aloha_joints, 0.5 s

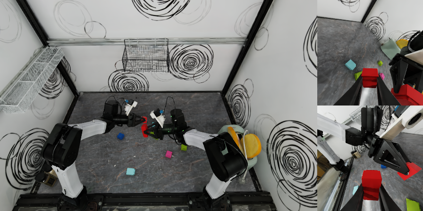R joints 25 98 48 24 -58 6, 308 -2 167, 8 97 -23, 88 -18 -45, 31. L joints -18 108 61 15 56 -14, 393 27 146, 19 -93 -31, -70 -35 63, 30. Camera -119 -55 881, 64 -1 -77, -1 -100 1
[-0.315, 1.889, 1.073, 0.260, 0.971, -0.253, 0.33, 0.443, 1.708, 0.844, 0.419, -1.006, 0.104, 0.33]

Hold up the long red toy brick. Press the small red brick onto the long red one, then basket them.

[-0.264, 1.734, 0.710, 1.026, 1.286, -0.035, 0.00, 0.346, 1.796, 0.780, 1.051, -1.236, 0.054, 0.00]
